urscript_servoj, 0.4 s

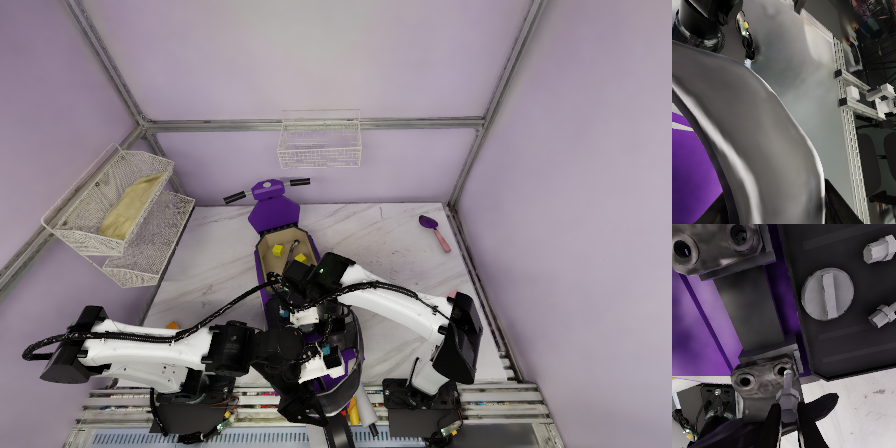R joints 63 90 85 -84 1 -34, 119 -61 179, 1 1 -100, 99 13 1, 12. L joints -86 72 50 -20 28 -25, -60 -55 190, -43 -70 -57, -79 0 61, 49. Camera -142 -89 869, 65 2 -76, 2 -100 -1
servoj([1.0934, 1.5643, 1.4796, -1.4636, 0.0090, -0.5897]) # right
rq_move(220) # right
servoj([-1.4988, 1.2574, 0.8767, -0.3477, 0.4936, -0.4324]) # left
rq_move(117) # left

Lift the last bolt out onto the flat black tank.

servoj([1.0949, 1.5648, 1.4840, -1.4815, 0.0178, -0.5832]) # right
rq_move(255) # right
rq_move(166) # left
